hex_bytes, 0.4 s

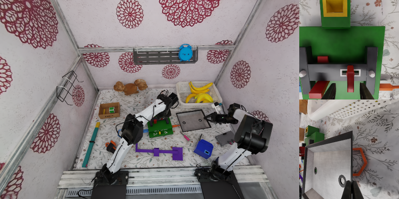R 401 790 478, -64 64 41, 74 67 11, 2. L 75 778 491, -5 97 23, 99 2 16, 36. Camera 881, -1 77 64, 100 2 0

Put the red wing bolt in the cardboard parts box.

8078028007F280A7F9FFF7EE8028B280F7FA7F69CF
